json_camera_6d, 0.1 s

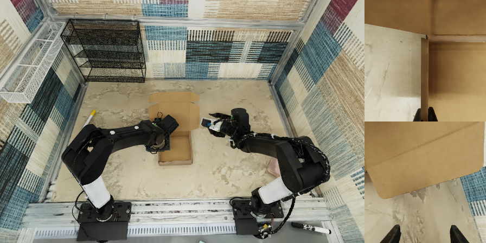R 129 -5 940, -59 -30 75, 28 -95 -16, 52. L -107 117 934, -5 30 95, 100 -2 6, 5. Camera 882, 3 -57 -82
{"right": {"position": [0.129, -0.005, 0.940], "rotation": [-0.760, -0.113, -0.640, 0.279, -0.946, -0.163], "gripper": 0.052}, "left": {"position": [-0.107, 0.117, 0.934], "rotation": [-0.037, -0.954, 0.298, 0.998, -0.020, 0.059], "gripper": 0.005}}

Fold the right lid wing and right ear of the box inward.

{"right": {"position": [0.111, -0.074, 0.930], "rotation": [-0.634, 0.319, -0.704, 0.021, -0.904, -0.428], "gripper": 0.052}, "left": {"position": [-0.107, 0.117, 0.934], "rotation": [-0.037, -0.954, 0.298, 0.998, -0.020, 0.059], "gripper": 0.000}}
